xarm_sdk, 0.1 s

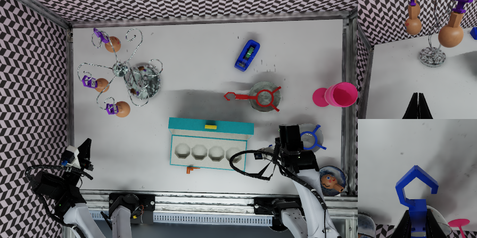R 250 -308 67, 5 -19 -98, 97 24 0, 18. L 276 408 192, 88 -32 -35, -34 -94 0, 0. Camera 377 -4 1071, -2 10 -99, -1 -100 -10
right.set_servo_cartesian([250.5, -308.1, 67.0, 179.8, 11.6, 103.8])
right.set_gripper_position(165)
left.set_servo_cartesian([275.9, 407.8, 191.7, -179.7, -69.7, -20.3])
left.set_gripper_position(0)

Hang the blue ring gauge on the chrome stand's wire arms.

right.set_servo_cartesian([249.3, -307.7, 70.0, 180.0, 11.4, 103.7])
right.set_gripper_position(0)
left.set_servo_cartesian([275.8, 407.7, 191.6, -179.7, -69.7, -20.2])
